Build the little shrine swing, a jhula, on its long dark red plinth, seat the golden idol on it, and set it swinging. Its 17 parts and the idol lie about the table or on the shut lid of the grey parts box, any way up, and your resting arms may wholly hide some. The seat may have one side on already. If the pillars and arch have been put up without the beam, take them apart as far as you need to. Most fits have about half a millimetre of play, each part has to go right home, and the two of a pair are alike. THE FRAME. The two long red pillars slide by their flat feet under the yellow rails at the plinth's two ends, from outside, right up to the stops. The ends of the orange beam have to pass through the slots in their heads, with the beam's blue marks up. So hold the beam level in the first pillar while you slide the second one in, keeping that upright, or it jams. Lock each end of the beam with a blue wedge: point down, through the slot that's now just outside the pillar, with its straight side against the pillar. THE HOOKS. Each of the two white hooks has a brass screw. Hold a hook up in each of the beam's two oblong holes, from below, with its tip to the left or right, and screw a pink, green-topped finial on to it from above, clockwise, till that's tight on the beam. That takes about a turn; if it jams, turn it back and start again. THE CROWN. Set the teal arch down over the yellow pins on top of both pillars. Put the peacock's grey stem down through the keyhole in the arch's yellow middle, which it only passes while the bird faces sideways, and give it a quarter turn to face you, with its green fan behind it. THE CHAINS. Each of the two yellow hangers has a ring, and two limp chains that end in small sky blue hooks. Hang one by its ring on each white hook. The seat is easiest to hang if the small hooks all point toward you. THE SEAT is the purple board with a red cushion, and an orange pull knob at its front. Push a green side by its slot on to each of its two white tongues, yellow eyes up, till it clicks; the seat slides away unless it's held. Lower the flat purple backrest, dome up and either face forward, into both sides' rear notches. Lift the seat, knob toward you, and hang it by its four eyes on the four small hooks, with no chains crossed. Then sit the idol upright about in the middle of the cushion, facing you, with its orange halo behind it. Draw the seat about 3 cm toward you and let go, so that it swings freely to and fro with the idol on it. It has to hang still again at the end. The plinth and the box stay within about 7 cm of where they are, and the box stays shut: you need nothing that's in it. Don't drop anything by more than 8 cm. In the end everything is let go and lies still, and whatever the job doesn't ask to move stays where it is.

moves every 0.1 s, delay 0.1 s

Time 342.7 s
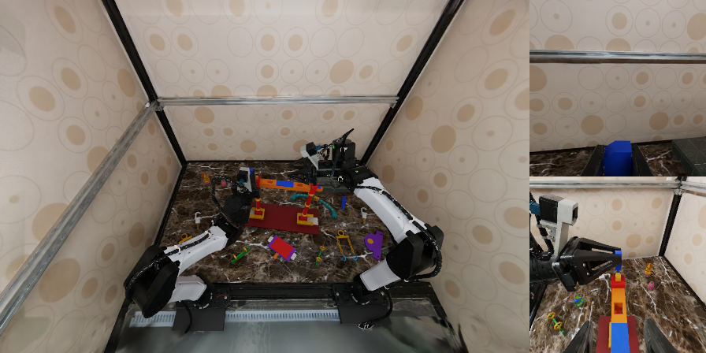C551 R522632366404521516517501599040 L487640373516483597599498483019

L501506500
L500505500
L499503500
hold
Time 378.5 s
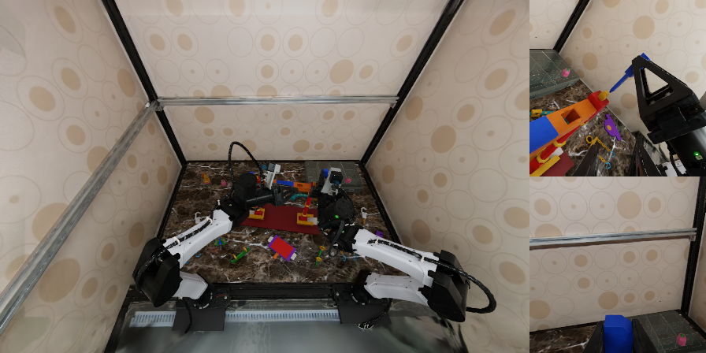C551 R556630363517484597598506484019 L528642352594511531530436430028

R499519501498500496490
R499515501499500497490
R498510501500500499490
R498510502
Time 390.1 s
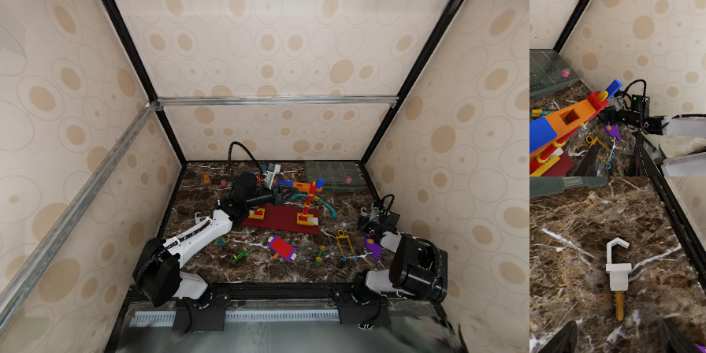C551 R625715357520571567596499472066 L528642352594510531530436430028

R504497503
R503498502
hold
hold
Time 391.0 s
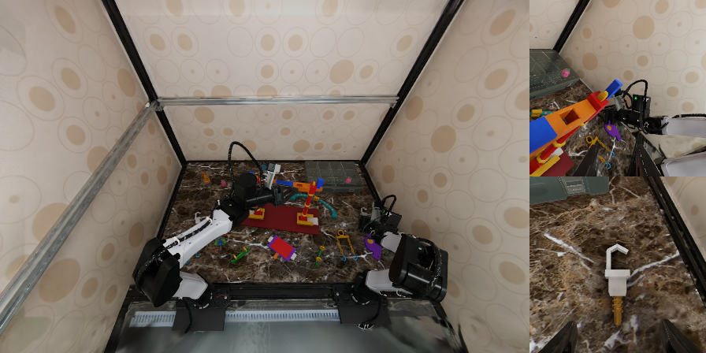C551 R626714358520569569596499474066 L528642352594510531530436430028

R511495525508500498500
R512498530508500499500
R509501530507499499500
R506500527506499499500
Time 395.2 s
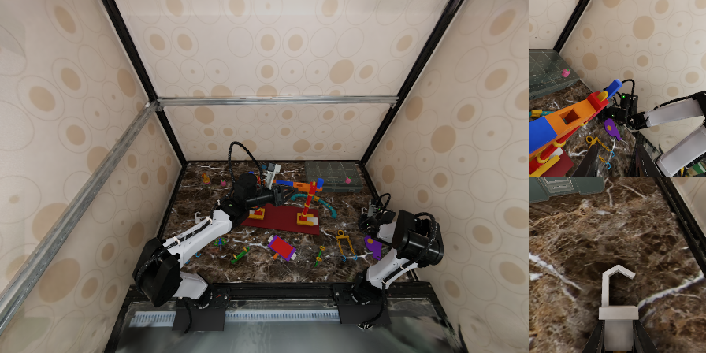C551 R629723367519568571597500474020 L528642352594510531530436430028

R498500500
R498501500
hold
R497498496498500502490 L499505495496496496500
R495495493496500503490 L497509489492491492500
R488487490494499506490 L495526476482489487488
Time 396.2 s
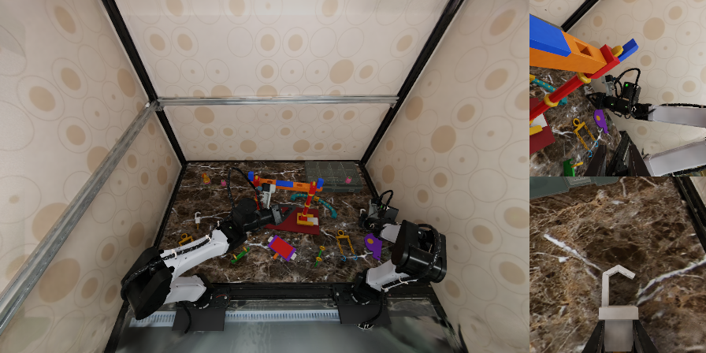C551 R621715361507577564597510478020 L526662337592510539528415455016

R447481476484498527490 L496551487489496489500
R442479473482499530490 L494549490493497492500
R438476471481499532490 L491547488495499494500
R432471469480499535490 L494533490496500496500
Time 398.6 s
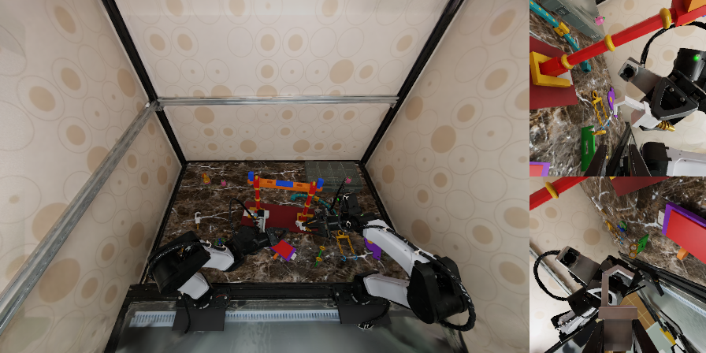C551 R538679332407537502531580449020 L523686332591512541526409469016

R498498499
hold
hold
hold
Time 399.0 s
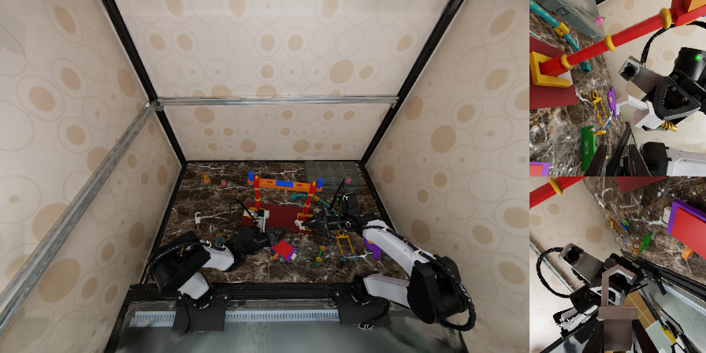C551 R538678332406535501530581450020 L523686332591512541526409469016

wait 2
L506493504502500498500
L511485508504500495500
L517487512504500495500
L520487513504500494500
L517489510503500495500
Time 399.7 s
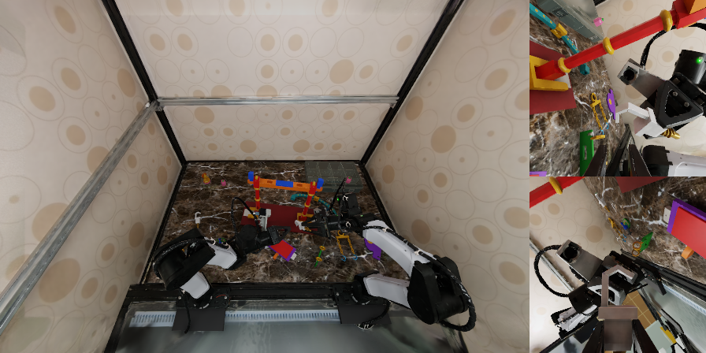C551 R538678332406535501530581450020 L527685335591511541525409468016

L514492507502500496500
L512493506502500497500
L511495506
L509495505
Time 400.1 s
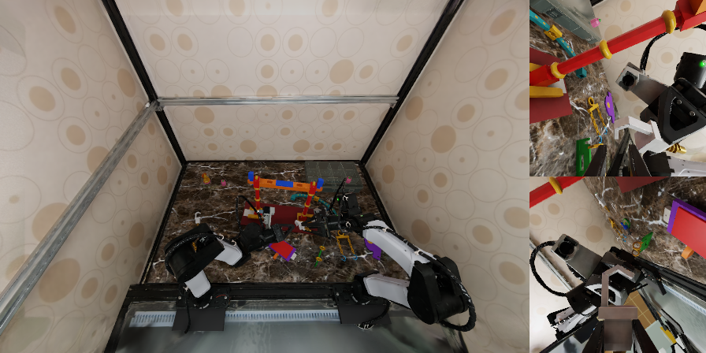C551 R538678332406535501530581450020 L530686337591510540524409467016

L507497503501500499500
L506497502
L506500501500500500500
L505500501
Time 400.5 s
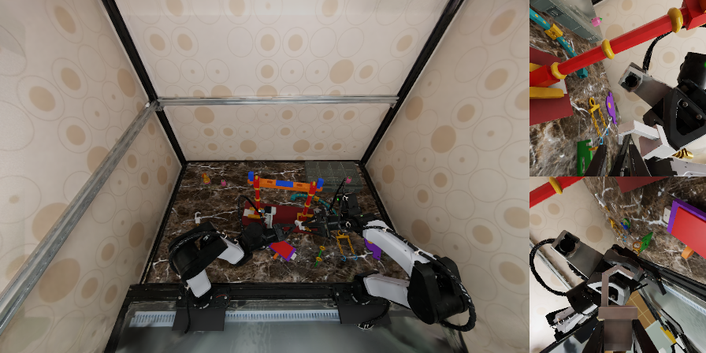C551 R538678332406535501530581450020 L531688337591511540525409468016

L505497501
L504496501
L504496501
L504497501
L504497501
L503497501
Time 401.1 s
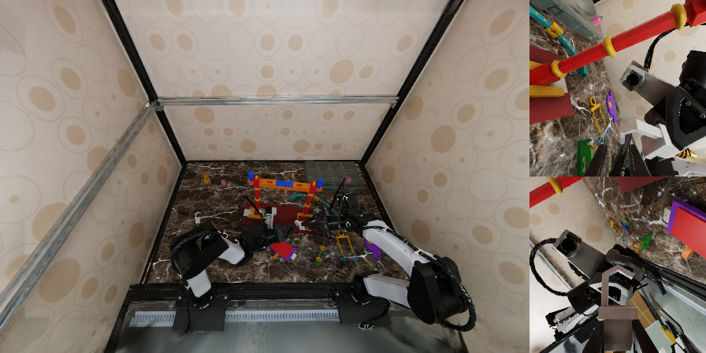C551 R538678332406535501530581450020 L532687337591510540525409467016

L502499501
hold
hold
hold
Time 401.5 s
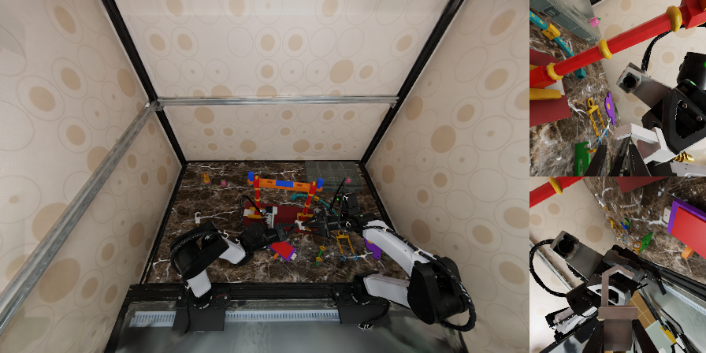C551 R538678332406535501530581450020 L532687337591510540525409467016

hold
L501502501
L502502502500499500500
L505502504
L507500504
L506498503501499499500
L506498503
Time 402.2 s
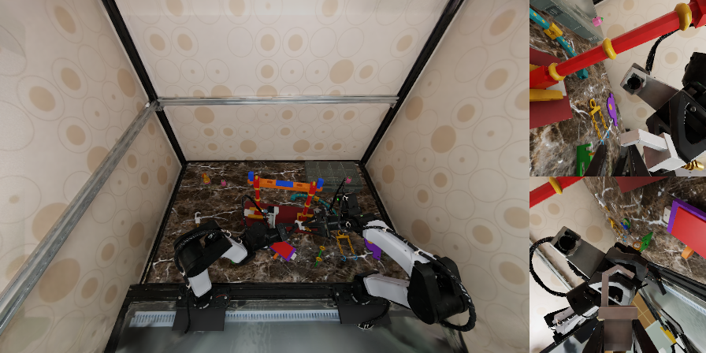C551 R538678332406535501530581450020 L534688338591510541525409467016

L506499502
L506498503
L504497502
L503498501
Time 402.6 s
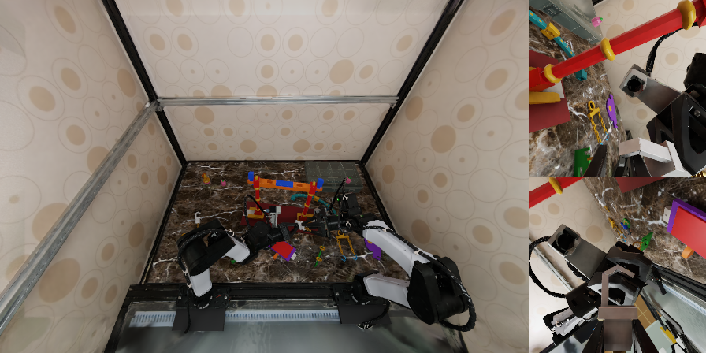C551 R538678332406535501530581450020 L536688339590510541525409467016

hold
hold
L500498500500499499484
L500497500501499499484
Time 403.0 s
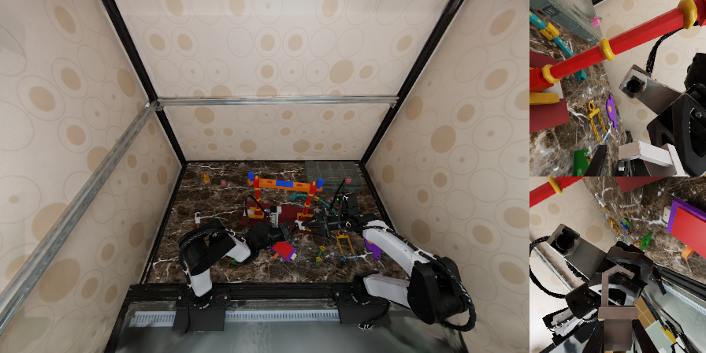C551 R538679332406535502530581450020 L537688338591510541525409467004

L499498501
L499498501
L499498501
L499498501
L499498501
L499498501
L499498501
L499498501
L499498501
L499498501
L499498501
L499498501
L499498501
L499498501
L499498501
L499498501
L499498501
hold
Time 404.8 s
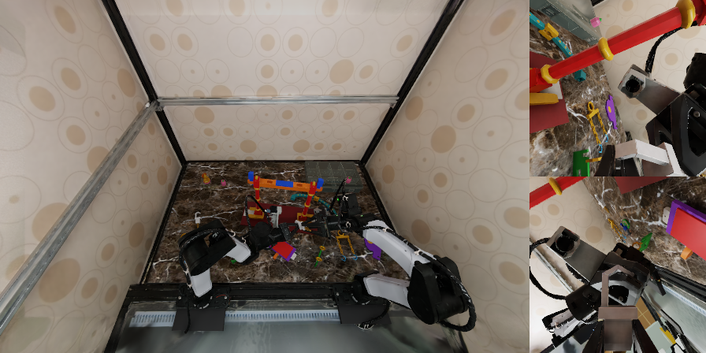C551 R538679332406535502530581450020 L537688339590510542525409467004

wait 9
R500500500499500500514
R500500500500500500514
R500500500500500500510
L501504497498502501497
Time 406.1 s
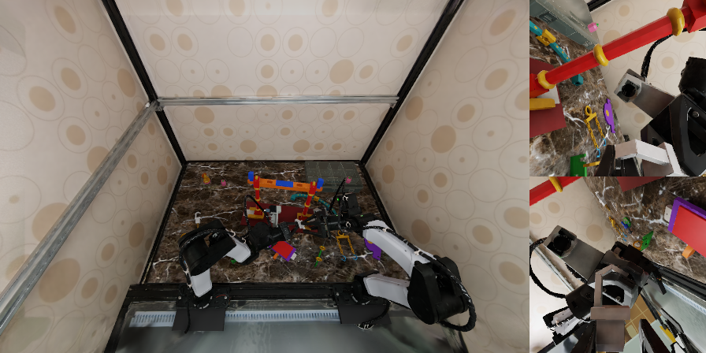C551 R537678332406534501529582450032 L536686339590507544524409466004

R502498502 L501505497498502501497
R503493503 L501505497498502501497
R508494501499500499500 L501505497498502501497
R511496499497499499500 L501505497498502502497
R518495497 L501505498
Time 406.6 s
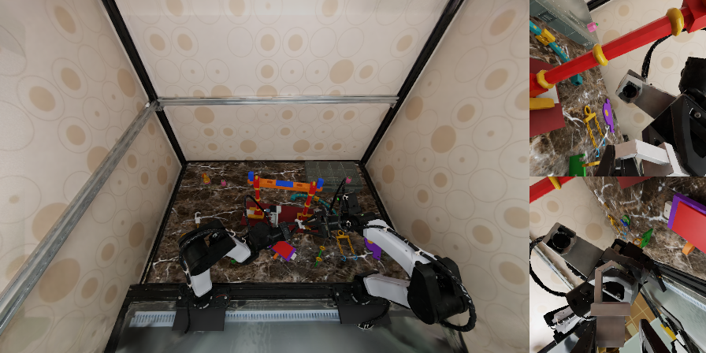C551 R539677331406535500530580449032 L537686339590507543524409466004

R522494496 L501505498
R525492497 L501504498
R526491497500499498500 L501504499
R532501508505500489500 L500502499
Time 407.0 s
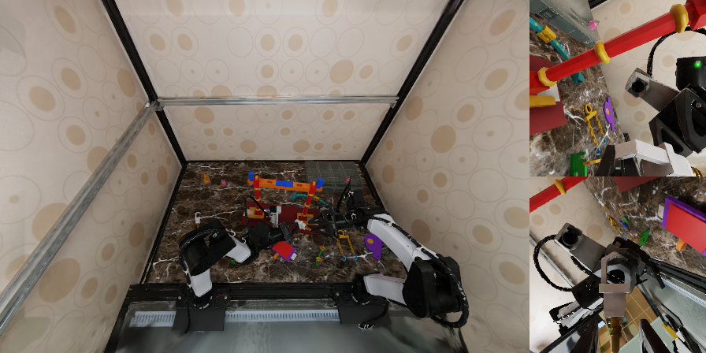C551 R546675332407536501530580448032 L537687339590509542525409467004

R538510518510502481500
R549520541520507469509
R558527559527511460509
R563527570530513454512 L500498500
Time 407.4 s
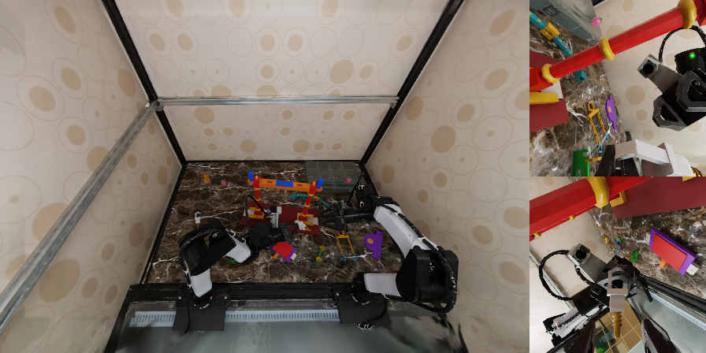C551 R560677344418555518545580460042 L537688338590510542525409468004

R567525577531515452507 L500497500
R567528574529516452511 L500497500
R567531572528517452507 L500497501
R568527572528518453511 L500498501
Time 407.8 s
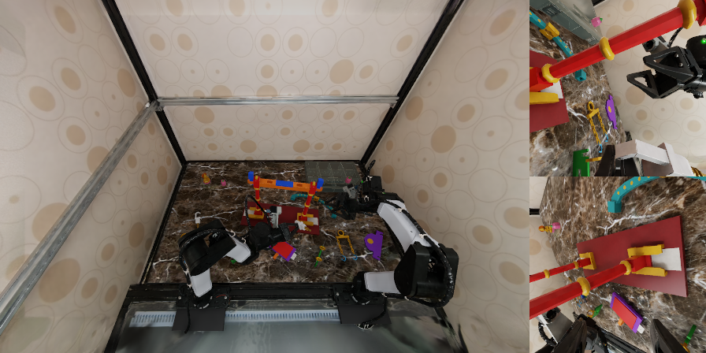C551 R574684361445573541569567472054 L537688338590510542525409468004

R570523572529520454507
R569516571529520455511
R565509569530519457507
R561503565530517459508
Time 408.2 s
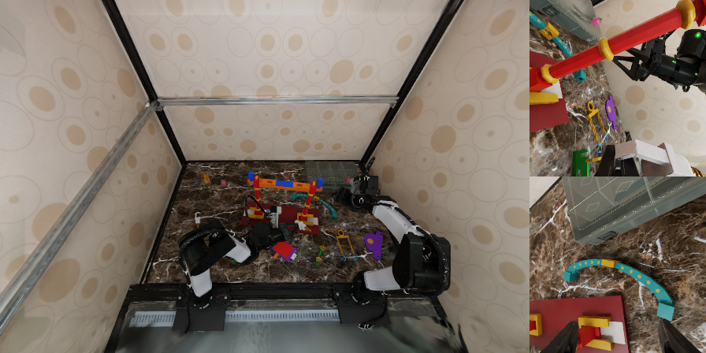C551 R590693378482576563586543473067 L537688338590510542525409468004

R559500561529517461505
R555496557528517464500
R552492553527516466500
R548493547525515468500
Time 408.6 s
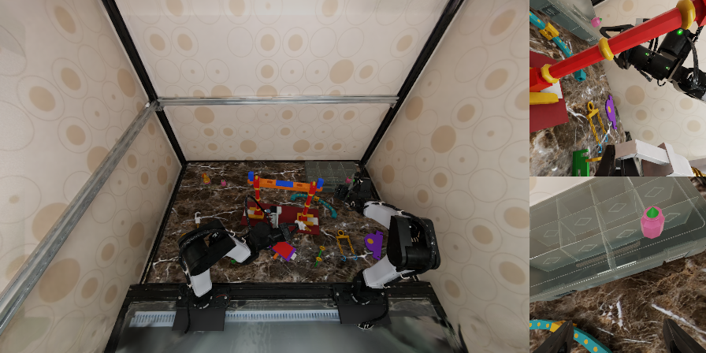C551 R602701393510564577594519471072 L537688338590510542525409468004

R546494542523514470500
R535493532519511477500
R526491523515508485500
R520483515513507490500
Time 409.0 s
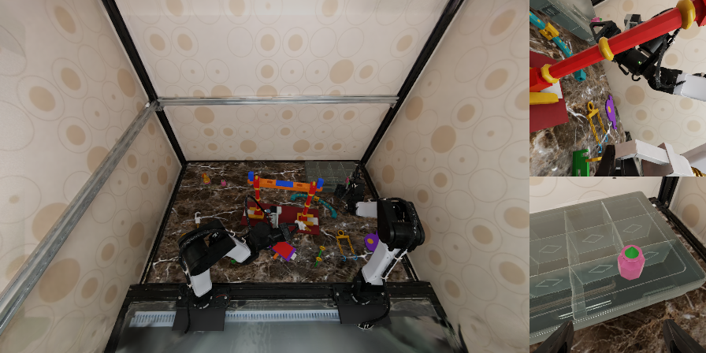C551 R610706402525550583595503469072 L537688338590510542525409468004

R516481510511507493500
R515485507508507495500
R515489505506507496500
R515491504505507496500
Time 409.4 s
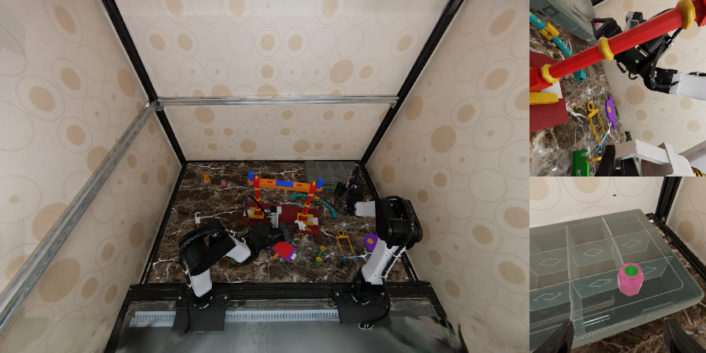C551 R610703404527546585595503469072 L537688338590510542525409468004

R514491504505507496500
R512492503504506497500
R509493503503505498500
R505495502502503498500
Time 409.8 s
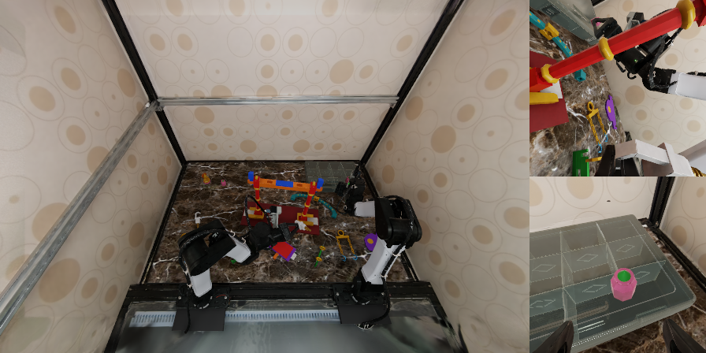C551 R613702404532543585593501465072 L537688338590510542525409468004

R503496502
R501497502
R500498502
R499499501
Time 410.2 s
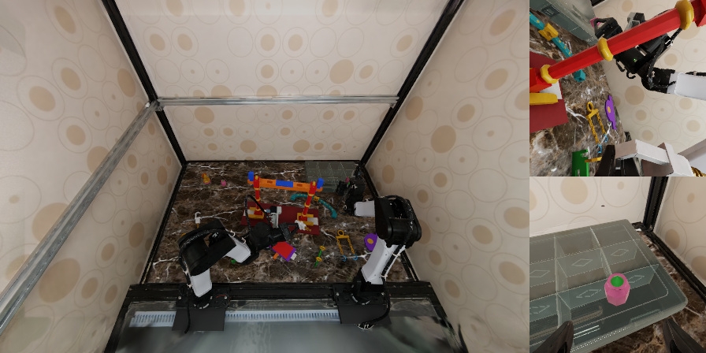C551 R613701405533541585593500463072 L537687338590510542525409467004

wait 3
R498503505500497501500
R497504509501494502500
R500508516501492502500
R504509519500492501500
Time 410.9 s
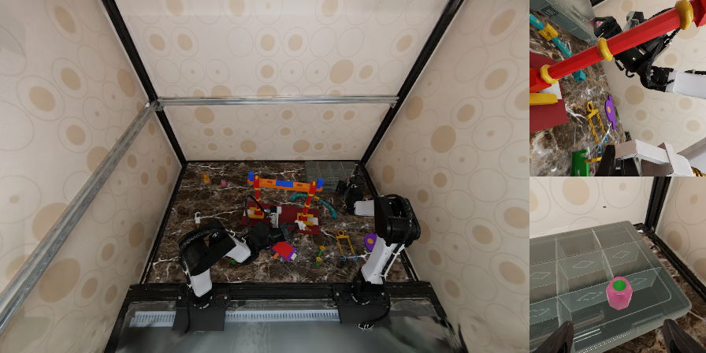C551 R614703407531542586594501466072 L537687338590510542525409467004

R504506516500494501500
R503504513501496500500
R503503511
R504505510500498500500
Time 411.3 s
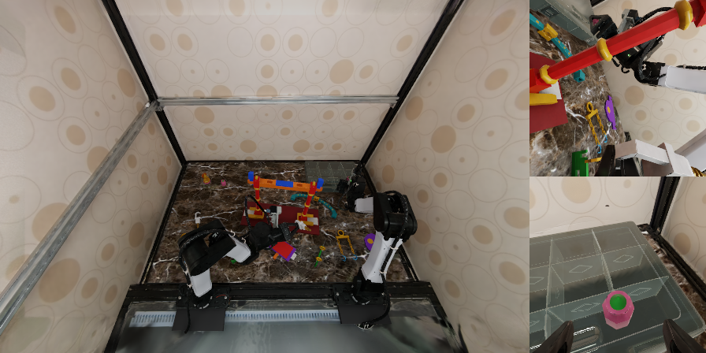C551 R616705412529541586595500468072 L537687338590510542525409467004

R505505509
R504504508
R502504508500499500500
R501504507
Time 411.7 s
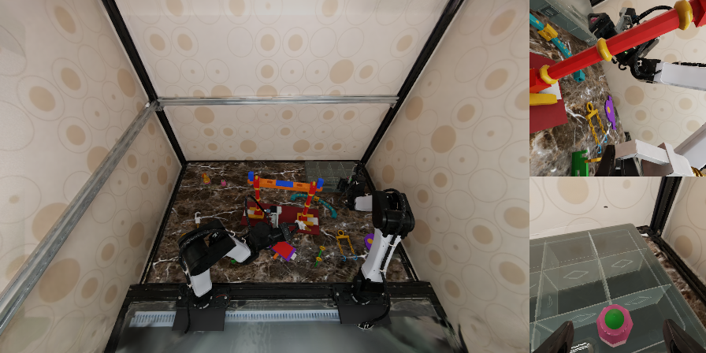C551 R618706414529541586595500468072 L537687338590510542525409467004

R501502507
R501500507
R500500505
R500502502
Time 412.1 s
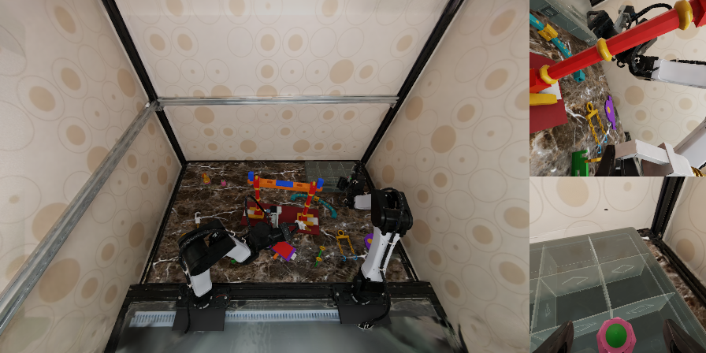C551 R618705417530540587595500468072 L537687338590510542525409467004

R500505499
R500506498
R500506498
R500505499
R499505499
R499505499
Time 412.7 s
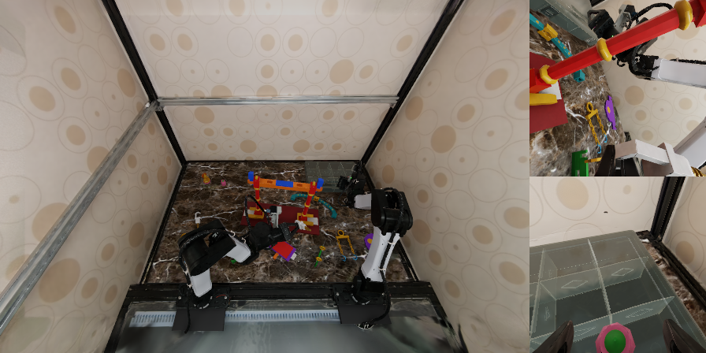C551 R618706417529540587595500468072 L537687338590510542525409467004

R499503499
R499502499
hold
hold
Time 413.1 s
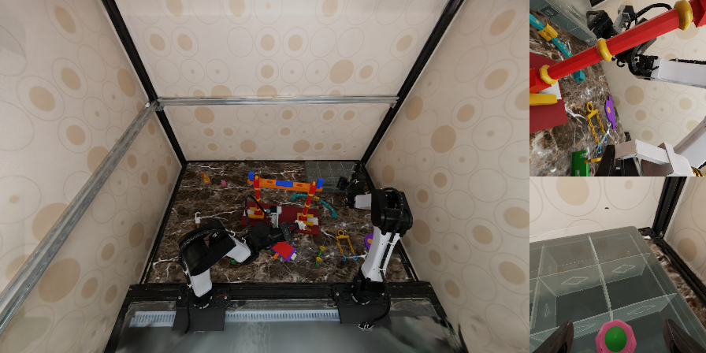C551 R618707416528541586595500469072 L537687338590510542525409467004

hold
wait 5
R500500500501501500460
R500500500501501500460
R500500500501500500461
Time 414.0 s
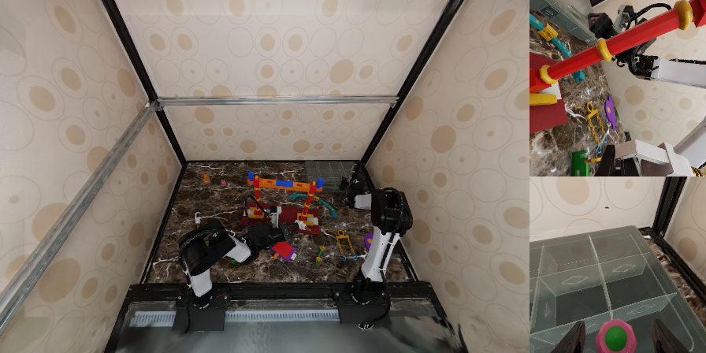C551 R618707416528541586595500469030 L537687338590510542525409467004

R499500500501500500480
R499500500501500500486
R499500500501500500486
R500500500501500500486
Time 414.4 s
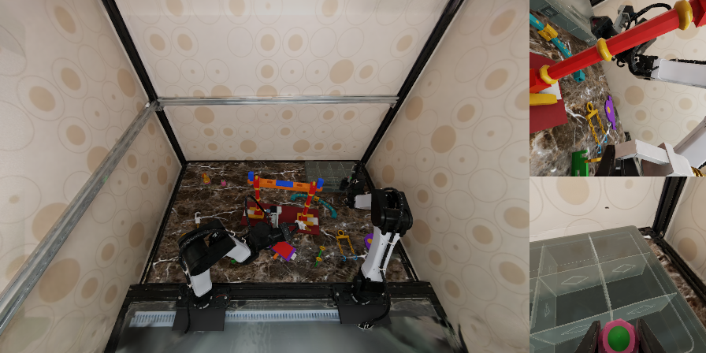C551 R618707416528541587595500469028 L537687338590510542525409467004

hold
hold
hold
hold
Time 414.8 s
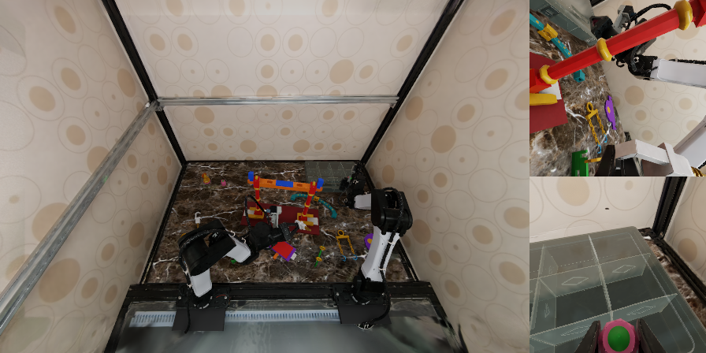C551 R618707417529541587595500469028 L537687338590510542525409467004

hold
hold
R500491499499500500490 L489494504497493494497
R500482498 L478487507494486488497
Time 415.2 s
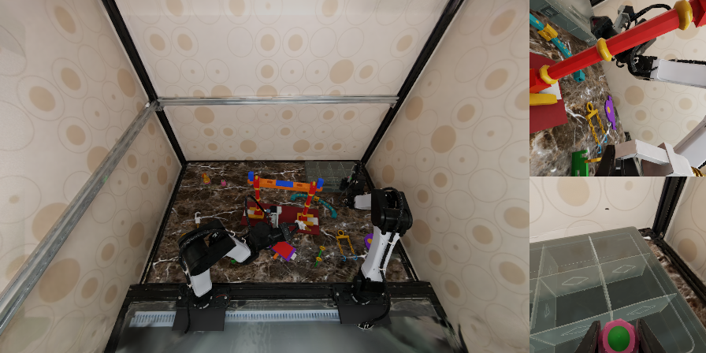C551 R618707416529540587595500469028 L537687339590509542524409467004

R497470497498500501490 L460486511487478480497
R493457496498500502490 L445487513481472475497
R483449487500498504490 L439485514479469470497
R474445480502497505490 L438483515478468466497
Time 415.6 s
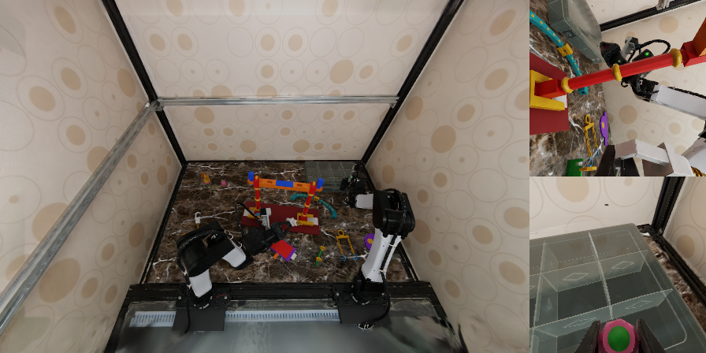C551 R616700414527543586595501469028 L522685343576501565512401488004

R459446470504494506490 L449489525478468464497
R450454461504493508490 L459496536478468464497
R448463454503492509490 L470499542480469465497
R449465450504492510490 L477499544481469466497
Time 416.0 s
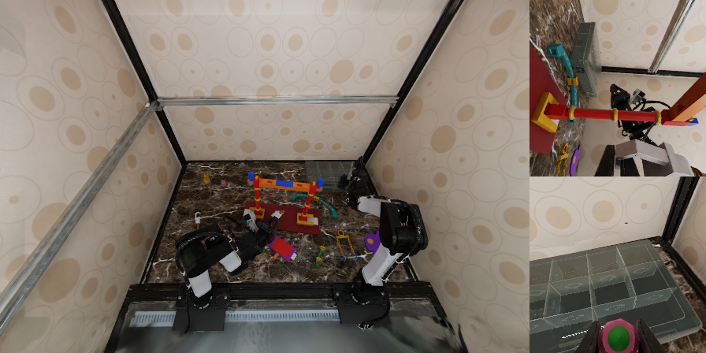C551 R603688404519541589597506477028 L514687350557501582490401508004

R452469446504491510490 L482488540488475465497
R454472443504491511490 L483487536492481467497
R457480440503490512490 L488498531495490478497
R459486437503490512490 L494503527498497486497
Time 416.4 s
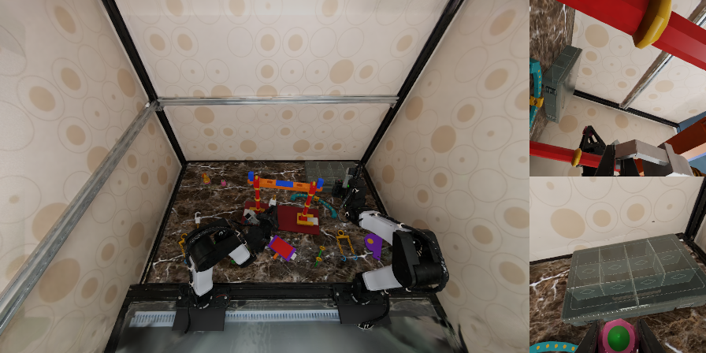C551 R585679384503536593598517490028 L511683363537494593458410511004

R463496434502489512490 L496500524500499490497
R465502433501489513490 L497495521502499491497
R470508437501489513490 L498491513503500492497
R473512441501489513490 L498492506503500494497
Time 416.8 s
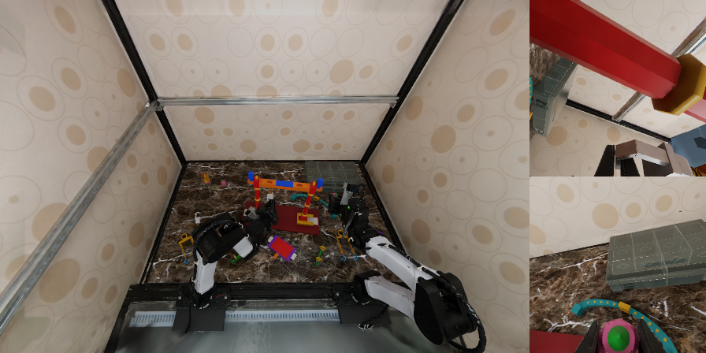C551 R574678365488531594596527503028 L511683370534493594454412510004

R475514450502488514490 L498494501502501495497
R474513455502487515490 L498495500502501495497
R465499471504484518490 L498495500502501495497
R455485483506482520490 L497495500502501495497
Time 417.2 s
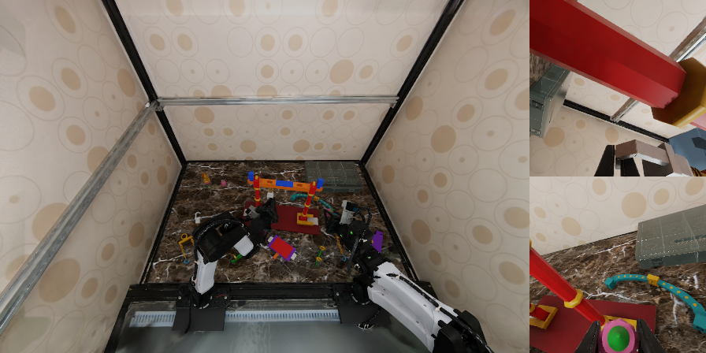C551 R564682349468523592589542520028 L511684370534493594454412511004

R446466495508479522490 L497494500502500495497
R440454500509478524490 L497492499502500495497
R440452498508477525490 L498491498503500496497
R439448496509476526490 L498491498503500496497
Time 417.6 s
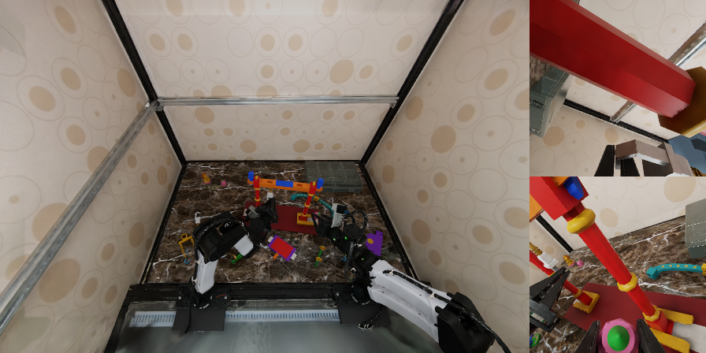C551 R548682349449520583577554535028 L510684371534494594453412511004

R441452490507476526490 L498491498503500497497
R442458487506476524490 L498491498503500497497
R451468487504480519490 L498491499503500497497
R460475489503484515490 L498491498503500497497
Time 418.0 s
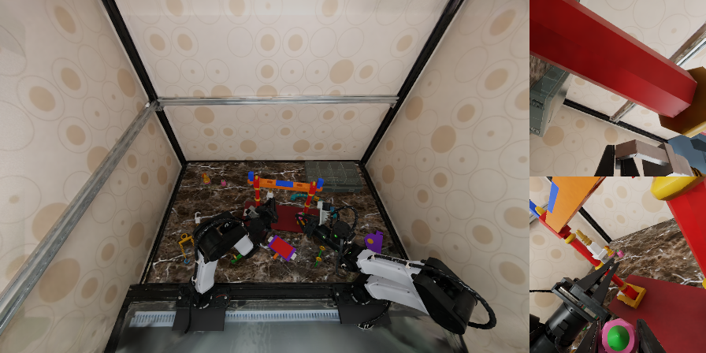C551 R531679346429511569557566549028 L510684371534494594453413511004

R476479494502490511490 L498491499503500497497
R487483499502495507490 L498491499503500497497
R493482501503498505490 L499490499503500497497
R494482502503499504490 L499490499504500497497
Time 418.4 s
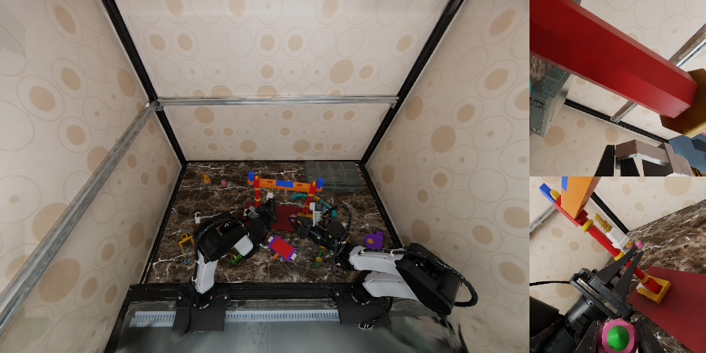C551 R526679344424509564551569551028 L510685370534494594453412512004

R495483502503499504490 L499490499504500497497
R495483502503499504490 L499490499504500496497
R495484502503499504490 L499489499504500496497
R495484502503499504490 L499489499504500496497
R496486501503499503490 L499489499504500496497
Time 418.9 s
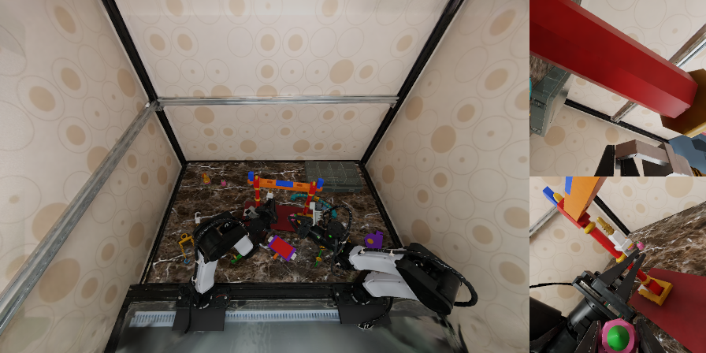C551 R526677345423506564549570552028 L510685370535494594453412512004

R497491500 L499489499504499496497
R498496499 L499489499504499496497
R499498499 L498489500504499496497
R500498500 L499489499504499496497
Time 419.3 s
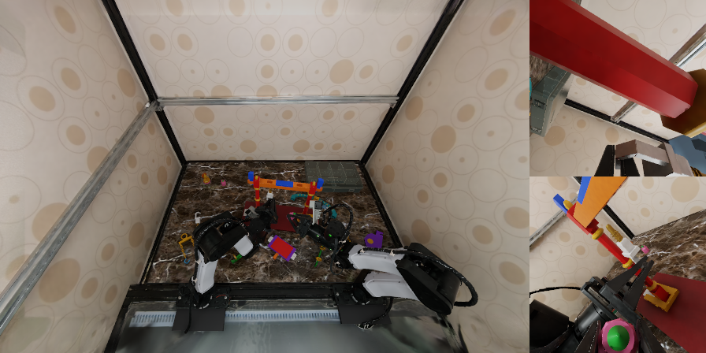C551 R525676344423505563548570553028 L510685370535494594453412512004

L498489499504499496497
L498489499504500496497
L499488499504500496497
L499488499504500496497
L499488499504500496497
L499488499504500496497
L499488499504500496497
L499488499504500496497
L499488499504500496497
L499488499504500496497
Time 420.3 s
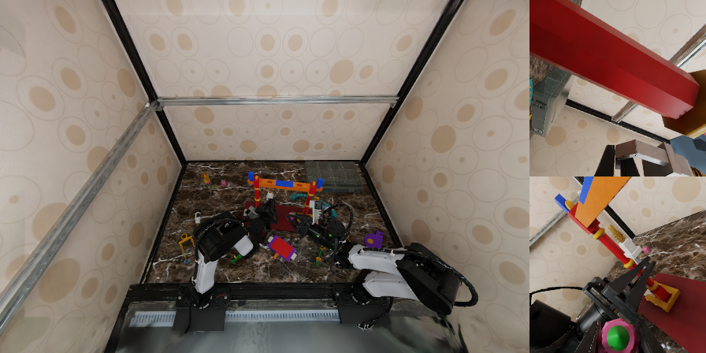C551 R525675344423504563548570554028 L510685370534494594454412512004

L499488499504500495497
L499488499504500495497
L499488499504500495497
L499488499504500495497
L499488500503500496497
L499487500503499496497
L499485500502499496497
L499483500502499497497
L499481500502499497497
L499480500502499497497
L500482501
L500485501
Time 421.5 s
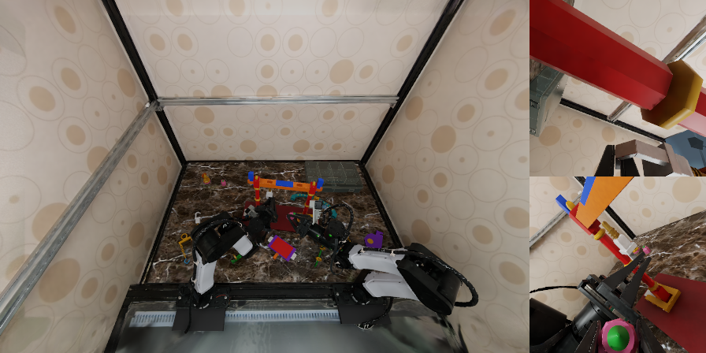C551 R525675344423504563548570554028 L510681370534491594452413509004

L501487502
L502488502499499500497
L502493502
L503497502498500502497
